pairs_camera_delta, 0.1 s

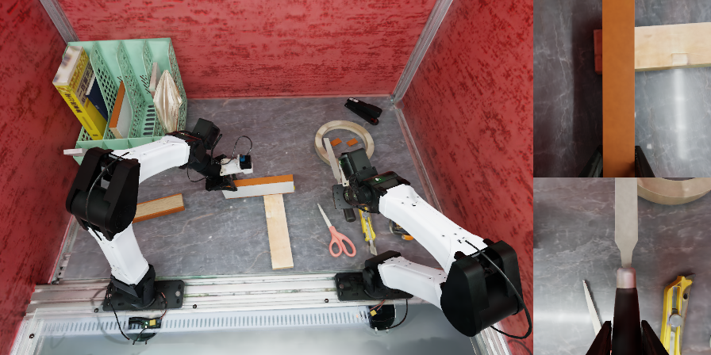R 226 57 853, 0 13 99, 99 -11 2, 22. L -101 22 901, 52 44 73, 4 84 -54, 22. Camera 848, 1 -53 -85

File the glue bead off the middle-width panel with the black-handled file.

R: position x=-26 y=+10 z=-24 rotation rx=+3.5 ry=+0.6 rz=+4.3 grip=-22 | L: position x=+0 y=+0 z=+0 rotation rx=+0.1 ry=+0.0 rz=+0.0 grip=-22
